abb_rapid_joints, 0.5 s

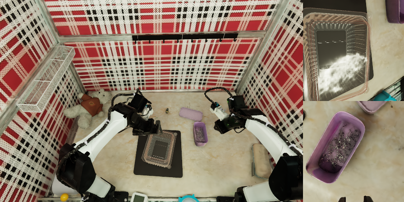R joints 6 84 66 -51 -10 -21, 328 -239 160, 35 21 -91, 49 -87 -1, 19. L joints -27 84 75 -59 22 -22, 262 100 198, 11 -48 -87, -18 -87 46, 93. Camera -148 64 899, 66 5 -75, 5 -100 -3
T_ROB_R: MoveAbsJ [6.0,83.6,66.4,-50.6,-9.6,-21.4], vmax, fine, tool0;
T_ROB_R: g_MoveTo 19.2;
T_ROB_L: MoveAbsJ [-26.9,84.3,74.6,-59.5,22.2,-22.3], vmax, fine, tool0;
T_ROB_L: g_MoveTo 93.1;

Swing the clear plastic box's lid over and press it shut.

T_ROB_R: g_MoveTo 19.8;
T_ROB_L: MoveAbsJ [-26.8,84.1,74.4,-59.3,22.3,-22.1], vmax, fine, tool0;
T_ROB_L: g_MoveTo 94.0;
